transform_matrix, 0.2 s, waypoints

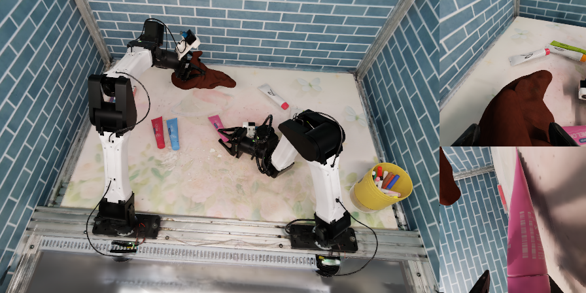R 332 29 43, 43 88 -19, -28 -7 -96, 46. L 534 122 185, 29 -85 -44, -94 -33 3, 63. Camera -180 18 830, 51 2 -86, 6 -100 2
right matrix: 0.859 -0.284 0.426 0.332 -0.461 -0.069 0.885 0.029 -0.222 -0.956 -0.190 0.043; gripper: 0.046
left matrix: 0.169 -0.942 0.288 0.534 -0.406 -0.333 -0.851 0.122 0.898 0.027 -0.439 0.185; gripper: 0.063

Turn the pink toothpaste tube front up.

right matrix: 0.902 -0.132 0.411 0.330 -0.431 -0.295 0.853 0.029 0.008 -0.946 -0.323 0.040
left gripper: 0.032
